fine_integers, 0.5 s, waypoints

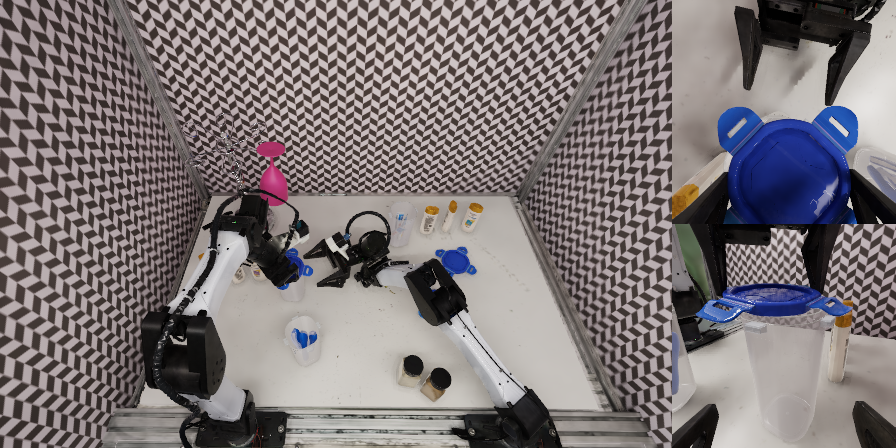R 379 156 80, -43 90 7, 90 43 -1, 93. L 337 222 163, 23 -33 -92, -78 -62 3, 85. Camera -112 75 887, 63 2 -78, 1 -100 -2
37933,15601,7984,-8442,-13227,-8870,9303,33677,22216,16255,26044,-12532,5298,8489

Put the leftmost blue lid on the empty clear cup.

37914,15589,8019,-8445,-13272,-8943,9400,34547,22487,16637,26467,-12376,5705,7476
